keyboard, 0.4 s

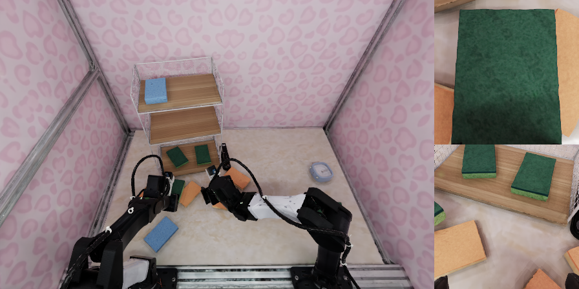R -25 788 443, -42 55 73, 86 -3 52, 87. L -202 839 397, 13 86 50, 98 -5 -17, 55. Camera 894, -1 77 64, 100 1 0

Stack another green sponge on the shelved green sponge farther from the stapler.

R> d44 f4 s6 q4 L> d17 f3 w42 i2 q6 x41
